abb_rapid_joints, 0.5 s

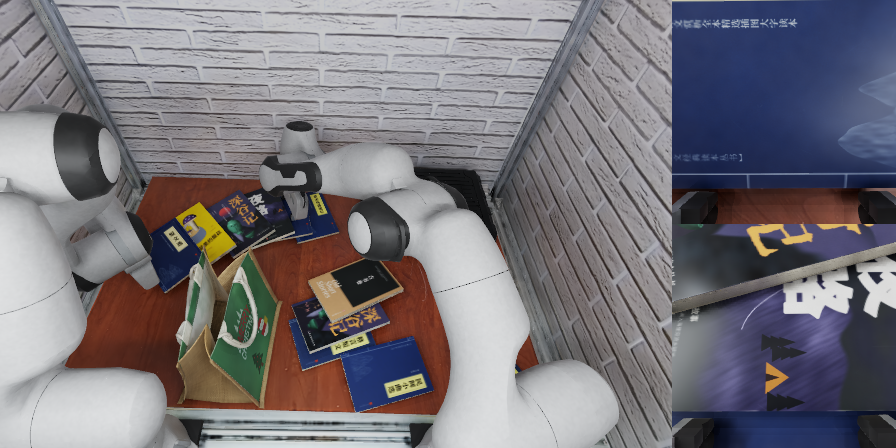R joints 21 65 13 -64 -2 128 -41, 654 89 29, -8 16 -98, 92 40 -2, 78. L joints 2 27 13 -143 -29 168 135, 420 460 18, 0 -1 -100, -74 -68 0, 78. Camera -115 -40 891, 63 -1 -78, 1 -100 3
T_ROB_R: MoveAbsJ [20.8,64.9,12.9,-63.8,-1.9,127.7,-40.7], vmax, fine, tool0;
T_ROB_R: g_MoveTo 78.0;
T_ROB_L: MoveAbsJ [2.3,27.3,12.6,-142.7,-29.4,167.8,134.7], vmax, fine, tool0;
T_ROB_L: g_MoveTo 78.0;

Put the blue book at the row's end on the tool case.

T_ROB_L: MoveAbsJ [2.6,28.2,12.2,-142.4,-29.6,168.6,134.8], vmax, fine, tool0;
